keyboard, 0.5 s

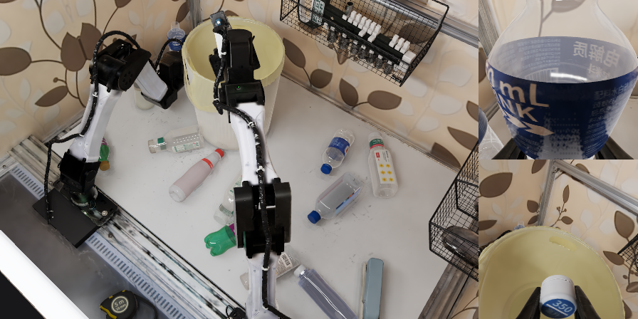R -16 694 811, -11 28 95, 94 -28 19, 28. L -117 989 1110, 47 13 87, 88 1 -47, 58. Camera 1065, 0 82 57, 100 0 0

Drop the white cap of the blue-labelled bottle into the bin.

R> d2 w10 i2 j1 x28 L> d1 f20 w2 x40
